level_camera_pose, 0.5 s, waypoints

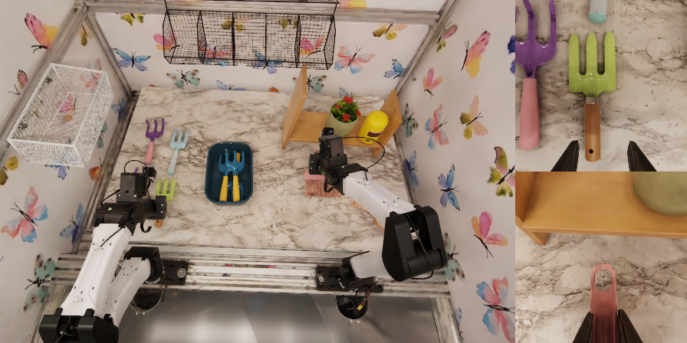R 230 803 485, 2 75 67, 100 -1 -3, 21. L -299 816 320, 1 89 46, 100 0 -2, 44. Camera 914, 2 88 48, 100 -2 0
R558701371502575567600499497021 L425704330501589546600500498044

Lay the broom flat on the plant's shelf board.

R556699374501573568600501498014
